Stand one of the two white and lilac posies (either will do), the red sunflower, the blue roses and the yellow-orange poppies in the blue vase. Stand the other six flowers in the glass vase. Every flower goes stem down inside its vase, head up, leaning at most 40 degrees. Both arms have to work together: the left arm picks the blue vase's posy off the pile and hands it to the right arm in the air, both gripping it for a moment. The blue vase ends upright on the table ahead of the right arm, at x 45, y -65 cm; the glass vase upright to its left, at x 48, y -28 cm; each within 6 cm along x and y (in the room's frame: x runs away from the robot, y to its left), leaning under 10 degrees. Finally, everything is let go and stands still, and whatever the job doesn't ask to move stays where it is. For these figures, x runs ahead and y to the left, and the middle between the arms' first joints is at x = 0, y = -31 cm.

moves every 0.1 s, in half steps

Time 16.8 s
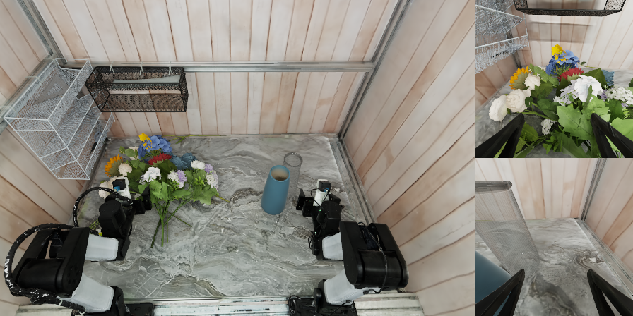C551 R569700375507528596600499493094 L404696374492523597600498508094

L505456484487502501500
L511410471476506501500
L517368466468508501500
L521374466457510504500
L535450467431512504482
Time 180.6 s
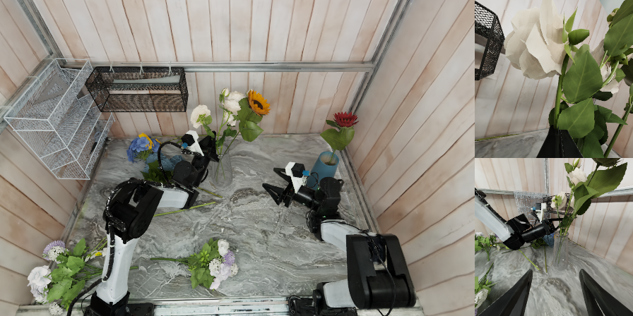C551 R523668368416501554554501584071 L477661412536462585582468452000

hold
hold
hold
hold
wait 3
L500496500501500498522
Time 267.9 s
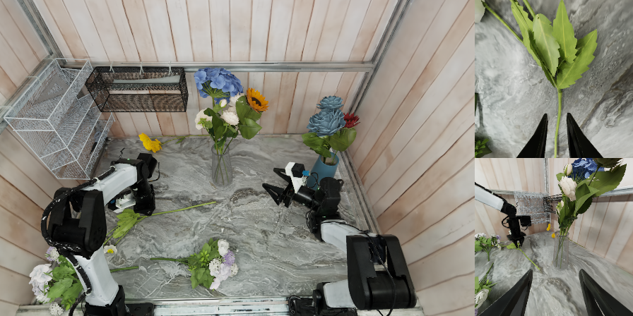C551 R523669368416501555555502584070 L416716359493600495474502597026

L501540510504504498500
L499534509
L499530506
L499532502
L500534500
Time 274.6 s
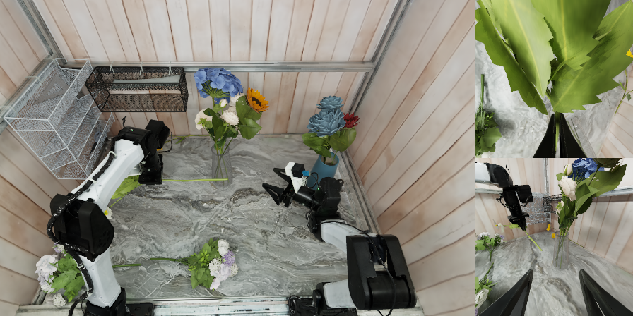C551 R523669368416501555555502584070 L426682372484597516491483598005

L494378520532530532497
L499380525532532532497
L499380528534532533497
L500378531535532534496
L500378533536532532497
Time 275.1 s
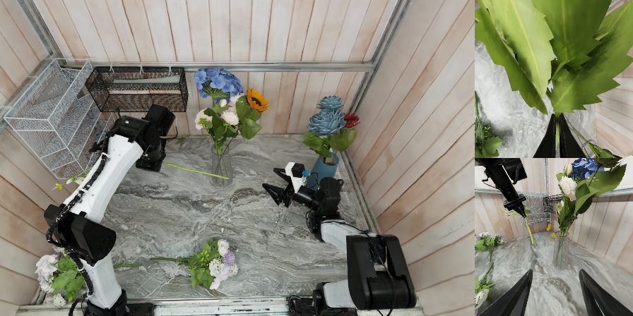C551 R523669368416501555555502584070 L429661377475589539515464592005

L503378537538532533497
L504382538538530533497
L510386541538530533497
L516390546541530533497
L520394548541530533497
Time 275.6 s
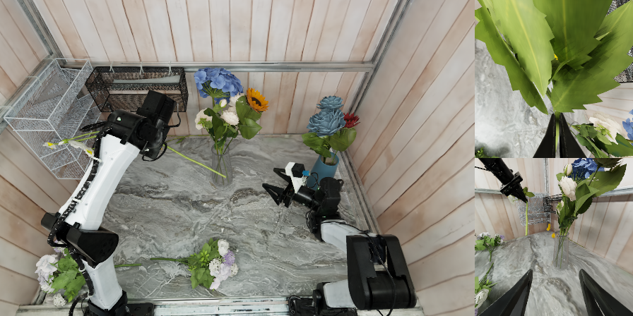C551 R523669368416501555555502584070 L433641383472573563542451576005

L524398548544532532497
L528390546547532530497
L530386542551532527497
L532382536552530526497
L534386536552530526497
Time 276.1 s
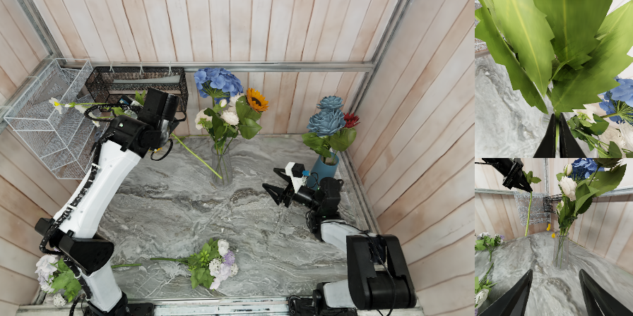C551 R523669368416501555555502584070 L440629389477555581566448554005

L539388536554530527497
L541394533555530525497
L543392529556532523497
L545388523557532522497
L549382519558534520497
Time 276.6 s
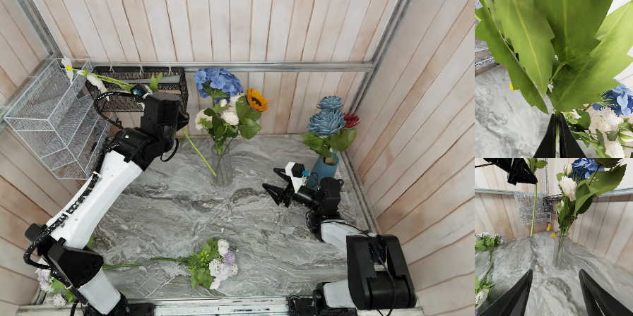C551 R523669368416501555555502584070 L448622394487534593584454529005

L555382513559536518497
L557386507559538518497
L557390503558538517497
L556390497559538515497
L557390491560540517497
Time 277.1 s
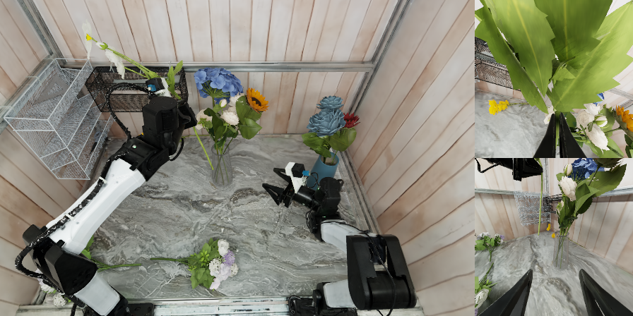C551 R523669368416501555555502584070 L458616397504515599594465501005

L556394486560540517497
L556400478563540516497
L555402473563542516497
L539406472554532508497
L534404469552530507497
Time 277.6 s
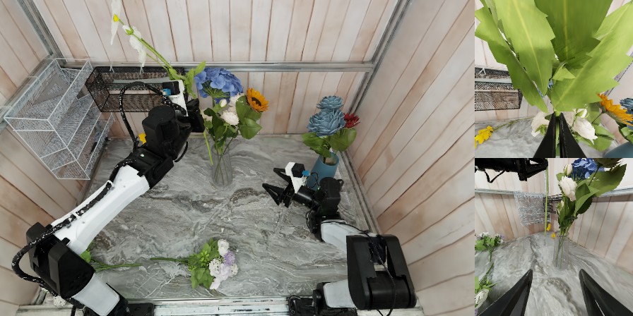C551 R523669368416501555555502584070 L468614397525500597595480476005

L528406466552528504497
L526416467549526505497
L517422468544520501497
L512420470542518500497
L512422470540518499497
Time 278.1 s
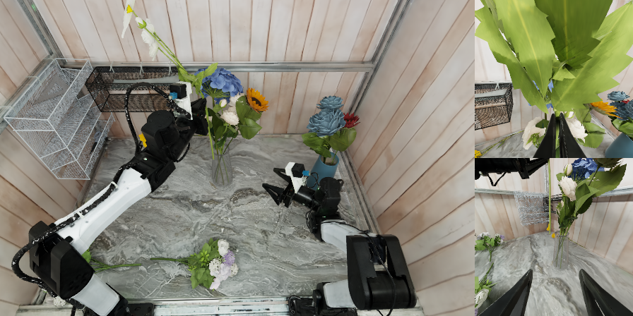C551 R523669368416501555555502584070 L474612395537490592592489462005

L512426470540518499497
L511430471539518501497
L508434472539518501497
L501434475536514499497
L497436479531510496497
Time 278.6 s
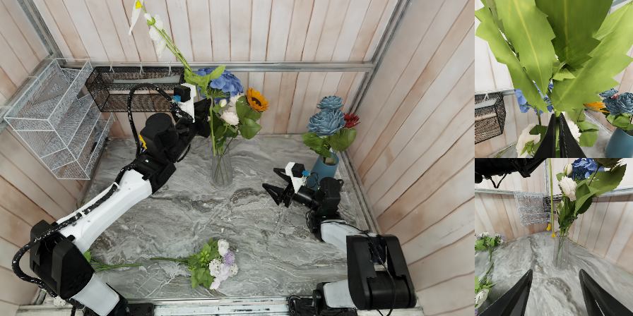C551 R523669368416501555555502584070 L477611394545485588589496454005

L494438480528506494497
L490440482526504493497
L489442484523504493497
L489444484523504493497
L491448485520502494497
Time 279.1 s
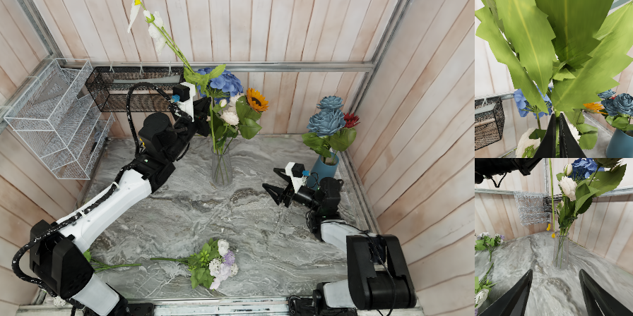C551 R523669368416501555555502584070 L478609393547482586588498452005

L491452485519502493497
L492462486516502493497
L493470489510500495497
L495482492505500496497
L499494497
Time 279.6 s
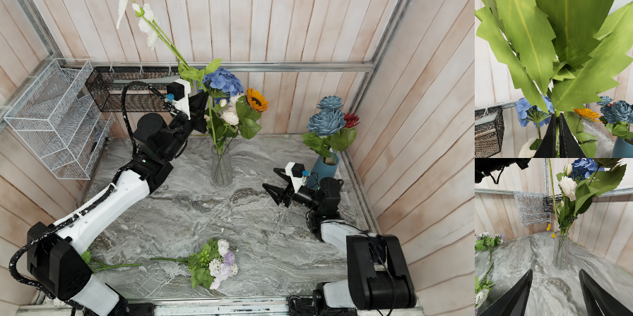C551 R523669368416501555555502584070 L477603391547473584587500451005

hold
L502504504
L502506504
L502506504
L502504504
L502506504
L502504504
L501504503
L501504503
L501504503
hold
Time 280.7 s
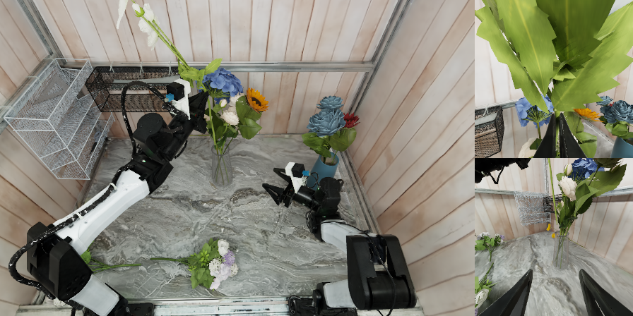C551 R523669368416501555555502584070 L477603391547473584587500451005

hold
hold
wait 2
L499522487508498498507
L497546475514498497500
L501568484510498499500
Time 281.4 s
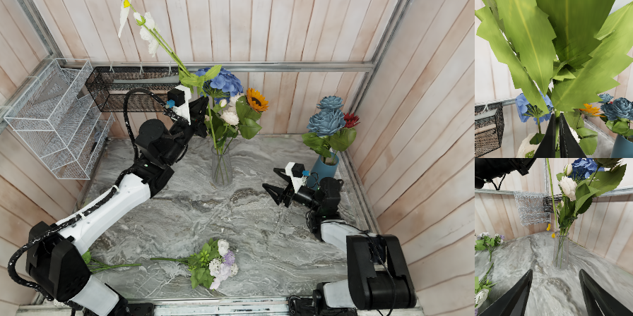C551 R523669368416501555555502584070 L476610391547473584587500451005

L503564495507498500500
L508546510503500502500
L515570526493500507500
L519588538485500509500
L522604544481498512500
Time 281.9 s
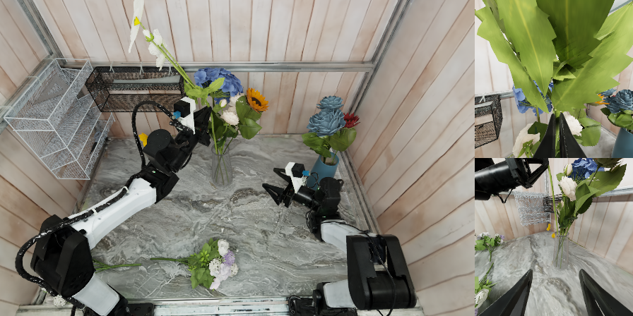C551 R523669368416501555555502584070 L478619393547475585587500451005

L519608538482500510500
L514610530483500508500
L512612522485500509500
L509610520489500507500
L507600516491498506500
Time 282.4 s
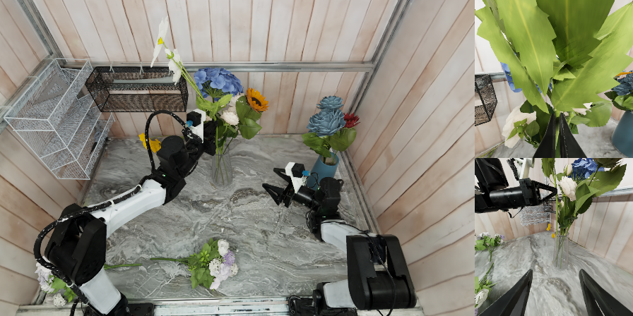C551 R523669368416501555555502584070 L481637398548488587587500451005

L505590510492498505500
L501560506
L501550503
L500548500502500501500
L500556500
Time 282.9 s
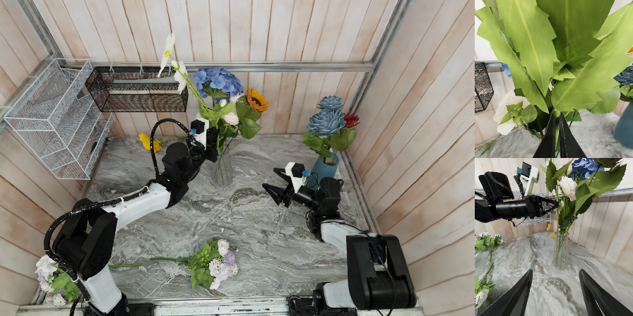C551 R523669368416501555555502584070 L481645399548490587587500451005

L502552501498500503500
L501544503
L500536500
L500538500499500502500
L500546500
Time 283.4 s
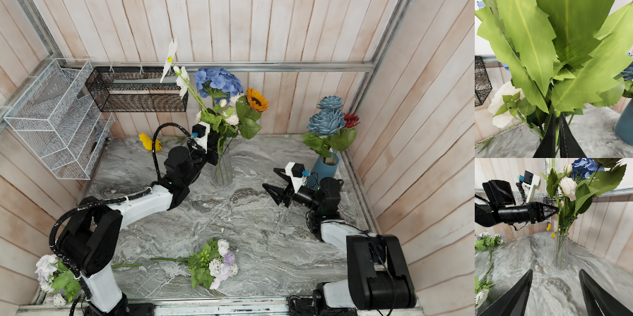C551 R523669368416501555555502584070 L482650400548491587587500451005

L500548500
L500548500498500503500
L498542499
L498534499
L498528499
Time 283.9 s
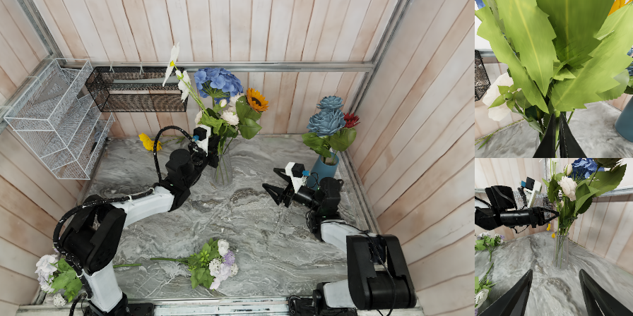C551 R523669368416501555555502584070 L482654400548493587587500451005

L498524499
L498526499
L498528499
L498524499
L498516499
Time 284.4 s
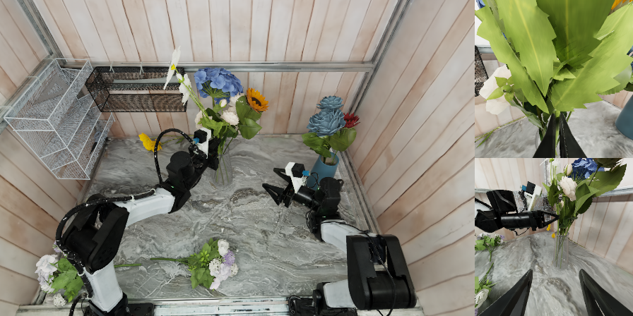C551 R523669368416501555555502584070 L482657400549494587587500451005

hold
hold
hold
hold
hold
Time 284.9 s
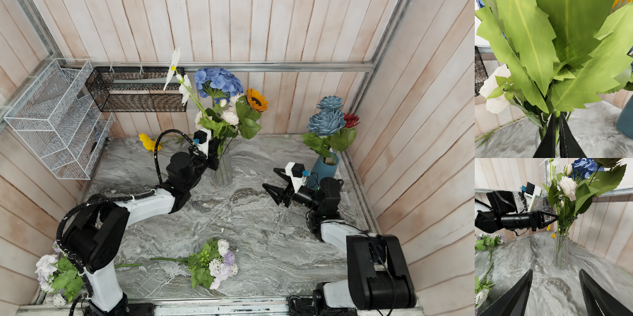C551 R523669368416501555555502584070 L482657400549493587587500451005

L500500500499500502522
L500500500499500502522
L500500500497500501513
hold
hold
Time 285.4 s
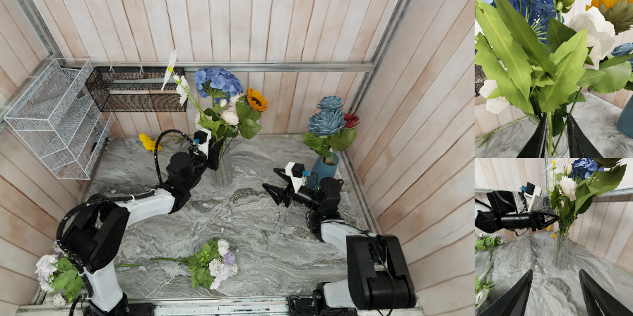C551 R523669368416501555555502584070 L482657400548493587587501451026

hold
L485496474
L471492449
L458484424
L467466439505500496500
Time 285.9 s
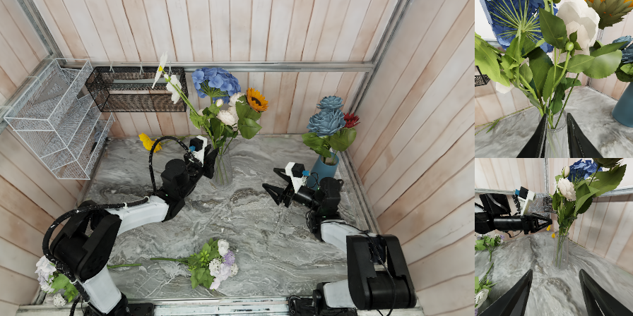C551 R523669368416501555555502584070 L477660392549497587587501451026

L466464441506498494500
L464480437502496497500
L460494432
L462506436493492500500
L462522443486488503500
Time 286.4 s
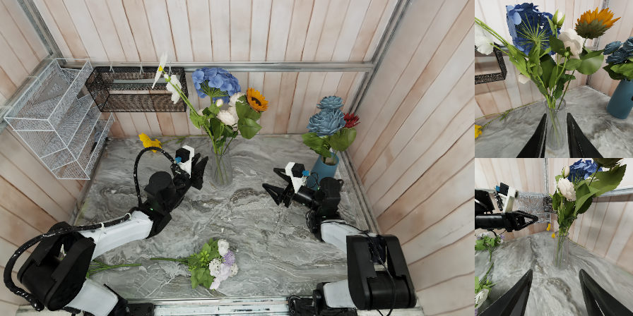C551 R523669368416501555555502584070 L469658381546498589589501454026

L471530460485490505500
L476554471479486508500
L478572479473482509500
L479576480470482510500
L471578482470480510500
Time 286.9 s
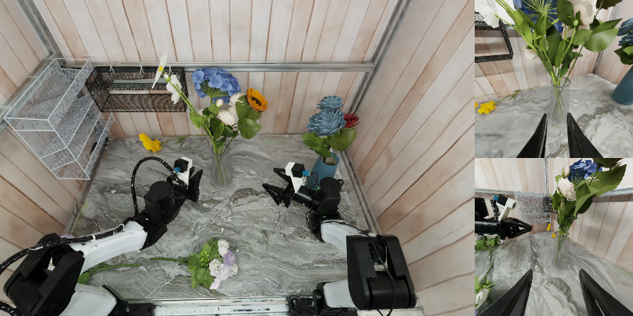C551 R523669368416501555555502584070 L465670375538513591592501461026

L463576484470478510500
L466566486474480507500
L458564495477480507500
L449562506481480504500
L451556510483484504500
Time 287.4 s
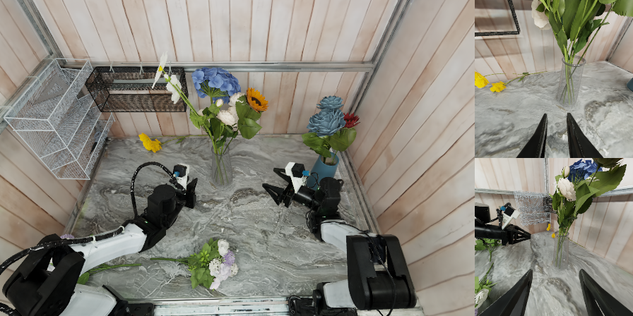C551 R523669368416501555555502584070 L458681374528527592596501471026

L440558521486482503500
L436556531486484503500
L433556536489484503500
L434546541493488500500
L441536546497490498500
